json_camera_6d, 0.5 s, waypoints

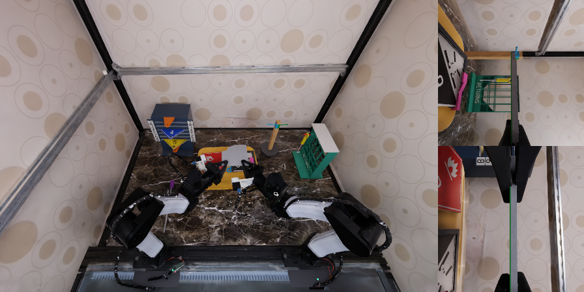R 113 77 816, -54 -64 55, -2 -65 -76, 5. L 28 79 817, 70 -55 45, -1 -64 -77, 5. Camera 879, -1 -64 -77
{"right": {"position": [0.113, 0.077, 0.816], "rotation": [-0.841, 0.423, -0.337, -0.019, -0.646, -0.763], "gripper": 0.005}, "left": {"position": [0.028, 0.079, 0.817], "rotation": [-0.712, -0.532, 0.458, -0.013, -0.643, -0.766], "gripper": 0.005}}

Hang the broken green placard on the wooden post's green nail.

{"right": {"position": [0.114, 0.075, 0.816], "rotation": [-0.847, 0.413, -0.334, -0.010, -0.641, -0.767], "gripper": 0.000}, "left": {"position": [0.027, 0.079, 0.816], "rotation": [-0.711, -0.538, 0.452, -0.005, -0.639, -0.769], "gripper": 0.030}}
